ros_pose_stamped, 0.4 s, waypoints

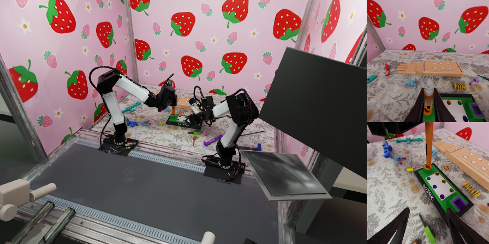R 223 -56 98, 41 71 -57, 87 -50 0, 71. L 301 91 182, 97 4 -26, 5 -100 3, 17. Camera -871 -350 872, 78 25 -58, 30 -95 0
right_pose: {position: {x: 0.2234, y: -0.0563, z: 0.0982}, orientation: {x: -0.766, y: -0.446, z: -0.401, w: 0.230}}
right_gripper: {position: 0.0707}
left_pose: {position: {x: 0.3008, y: 0.0906, z: 0.1824}, orientation: {x: -0.793, y: -0.027, z: -0.609, w: 0.005}}
left_gripper: {position: 0.0174}

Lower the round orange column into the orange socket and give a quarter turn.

right_pose: {position: {x: 0.2234, y: -0.0561, z: 0.0983}, orientation: {x: -0.767, y: -0.445, z: -0.401, w: 0.230}}
right_gripper: {position: 0.0704}
left_pose: {position: {x: 0.2984, y: 0.0920, z: 0.1745}, orientation: {x: -0.795, y: -0.017, z: -0.606, w: 0.012}}
left_gripper: {position: 0.0000}
